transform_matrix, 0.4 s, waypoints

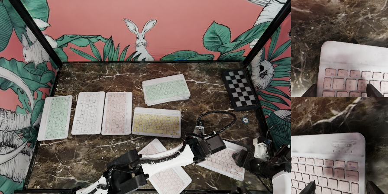R 161 -369 64, 37 16 -92, -39 -87 -31, 66. L 232 -192 48, 38 -26 -89, -24 -95 18, 66. Camera 38 31 865, 48 2 -88, 0 -100 -2
right matrix: 0.843 -0.390 0.370 0.161 -0.471 -0.868 0.159 -0.369 0.259 -0.309 -0.915 0.064; gripper: 0.066
left matrix: 0.894 -0.239 0.379 0.232 -0.144 -0.955 -0.261 -0.192 0.424 0.179 -0.888 0.048; gripper: 0.066

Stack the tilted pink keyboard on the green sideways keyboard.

right matrix: 0.883 -0.278 0.379 0.209 -0.398 -0.871 0.288 -0.314 0.250 -0.405 -0.879 0.083
left matrix: 0.901 -0.188 0.391 0.246 -0.023 -0.921 -0.390 -0.189 0.434 0.342 -0.834 0.103
